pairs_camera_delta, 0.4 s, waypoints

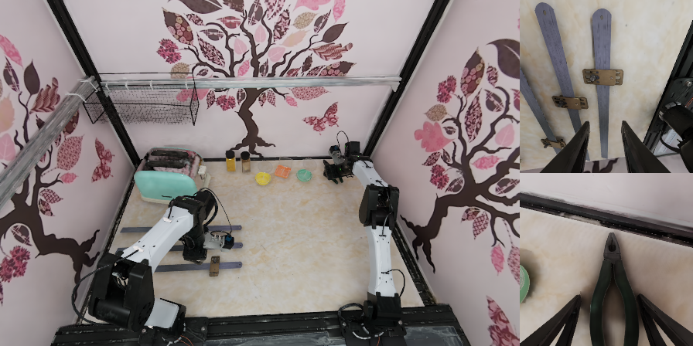R 354 -3 1187, -19 15 97, 95 -22 22, 73. L -200 274 809, -3 74 68, 5 68 -73, 40. Camera 889, 2 -67 -74

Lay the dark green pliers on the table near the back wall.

R: position x=+6 y=-21 z=-53 rotation rx=+0.3 ry=+0.3 rz=+0.0 grip=+1 | L: position x=+0 y=+0 z=+0 rotation rx=+0.1 ry=+0.4 rz=-0.1 grip=-1
